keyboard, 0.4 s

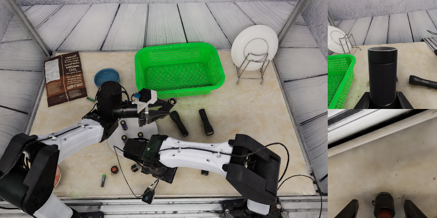R -19 774 169, 2 100 -1, -93 2 36, 58. L -1 606 343, 99 14 10, 9 10 -99, 27. Camera 800, -1 87 49, 100 1 0

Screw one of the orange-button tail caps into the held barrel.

R> d1 s1 l1 x16 L> x27
